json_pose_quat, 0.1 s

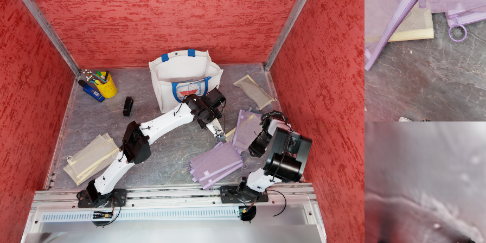R 206 -406 14, -2 1 -100, -71 71 2, 67. L 308 -196 119, 17 -42 -89, -34 82 -46, 2. Camera -115 -40 934, 47 -1 -88, -3 -100 -1
{"right": {"position": [0.206, -0.406, 0.014], "rotation": [0.006, 0.382, -0.924, -0.007], "gripper": 0.067}, "left": {"position": [0.308, -0.196, 0.119], "rotation": [0.045, -0.192, 0.953, -0.230], "gripper": 0.002}}

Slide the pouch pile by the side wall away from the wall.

{"right": {"position": [0.261, -0.363, 0.012], "rotation": [-0.002, 0.474, -0.880, -0.003], "gripper": 0.068}, "left": {"rotation": [0.046, -0.192, 0.953, -0.230], "gripper": 0.001}}
